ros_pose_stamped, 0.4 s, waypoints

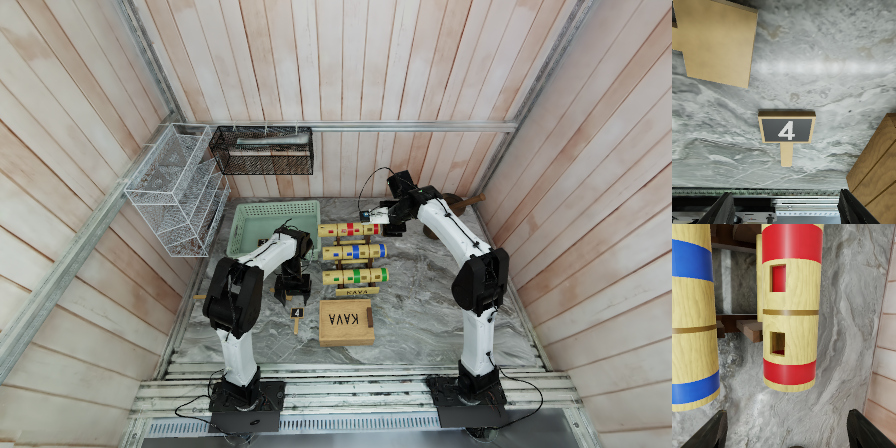R 471 -109 183, 38 27 -89, 91 5 40, 72. L 248 187 71, -34 1 -94, 0 -100 -1, 62. Camera -118 62 904, 63 -1 -77, -2 -100 0
right_pose: {position: {x: 0.4711, y: -0.1092, z: 0.1834}, orientation: {x: 0.649, y: 0.722, z: 0.234, w: 0.052}}
right_gripper: {position: 0.0717}
left_pose: {position: {x: 0.2477, y: 0.1872, z: 0.0713}, orientation: {x: -0.985, y: -0.001, z: 0.173, w: 0.003}}
left_gripper: {position: 0.0615}

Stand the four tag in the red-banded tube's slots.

right_pose: {position: {x: 0.4713, y: -0.1091, z: 0.1822}, orientation: {x: 0.649, y: 0.722, z: 0.232, w: 0.050}}
right_gripper: {position: 0.0718}
left_pose: {position: {x: 0.2439, y: 0.1866, z: 0.0302}, orientation: {x: -0.985, y: 0.003, z: 0.173, w: 0.004}}
left_gripper: {position: 0.0617}
